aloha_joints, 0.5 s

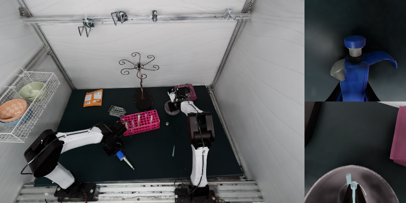R joints 7 125 92 -20 -11 -14, 545 -205 53, 56 25 -79, 42 -91 0, 7. L joints -39 94 52 -45 1 -85, 208 127 17, 2 -6 -100, 71 -70 6, 32. Camera -112 -110 876, 64 5 -77, 6 -100 -1
[-0.685, 1.641, 0.910, -0.791, 0.024, -1.484, 0.35, 0.119, 2.184, 1.602, -0.344, -0.188, -0.238, 0.08]

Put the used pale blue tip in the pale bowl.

[-0.687, 1.654, 0.914, -0.828, 0.008, -1.491, 0.00, 0.120, 2.178, 1.601, -0.345, -0.189, -0.238, 0.00]
